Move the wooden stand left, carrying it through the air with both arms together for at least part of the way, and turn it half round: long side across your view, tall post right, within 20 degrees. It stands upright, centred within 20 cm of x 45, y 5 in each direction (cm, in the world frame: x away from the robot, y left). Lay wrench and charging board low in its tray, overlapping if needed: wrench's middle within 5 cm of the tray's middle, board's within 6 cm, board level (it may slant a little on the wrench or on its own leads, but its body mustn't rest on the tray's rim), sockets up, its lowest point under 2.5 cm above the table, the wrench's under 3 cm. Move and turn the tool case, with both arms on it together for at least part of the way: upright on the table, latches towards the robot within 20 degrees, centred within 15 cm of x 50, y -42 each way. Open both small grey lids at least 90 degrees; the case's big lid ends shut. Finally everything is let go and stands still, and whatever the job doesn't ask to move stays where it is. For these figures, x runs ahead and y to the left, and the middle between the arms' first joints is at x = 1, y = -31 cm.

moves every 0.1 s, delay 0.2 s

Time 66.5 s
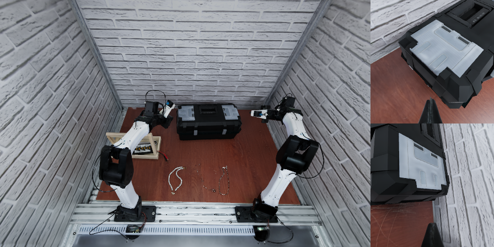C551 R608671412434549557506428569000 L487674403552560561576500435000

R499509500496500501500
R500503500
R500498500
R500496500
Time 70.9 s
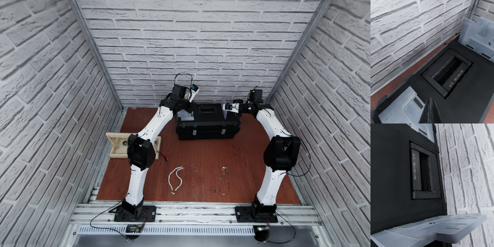C551 R567668418433553552504433574000 L523659419555555562574502433000

R529485491502504500500 L479514491495498502500
R540483485502503500500 L469511487495498502500
R535484486 L473501487
R526482476 L476485485
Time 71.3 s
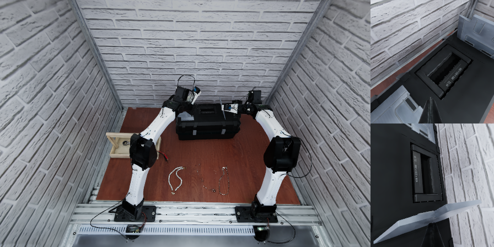C551 R572667417435554554506432574000 L521666417553561559575500434000

R518482467 L480480479503501498500
R516481458500497501500 L479485472
R513481468502498501500 L485489479
R515481467 L486488479
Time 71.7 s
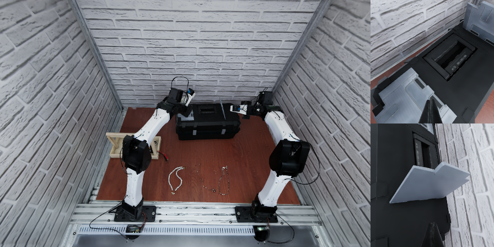C551 R580664410436554555506432573000 L513663412552560560576499435000

R513485465 L489490476
R514487462 L489494470
R513485466 L490492472
R507488476 L491490475
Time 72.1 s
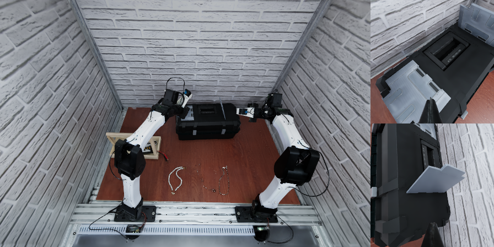C551 R586659401436553556507431572000 L510660406552560561576499435000

R501494485 L492494477
R498499491498498502500 L493498479
R499501493 L494501480
R499500494 L494501483
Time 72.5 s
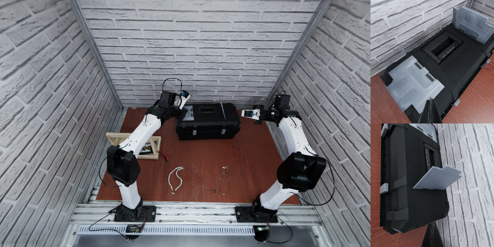C551 R588656397436552556506430571000 L507655400553558562576500435000

R500499496 L495502484
R500499496 L495502484
R501499497 L495503484498502501500
R500499498 L495503483498502501500
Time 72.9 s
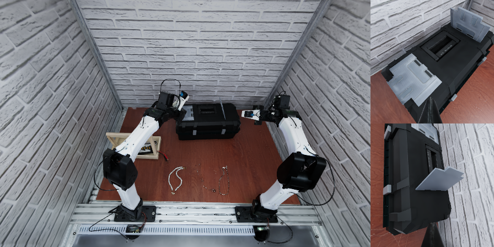C551 R588657396435552555506431572000 L506654397553557562576500435000

R500498499 L496504486497502502500
R500498499 L497506488497502502500
R500498499 L498508490497502502500
L498507490497501501500
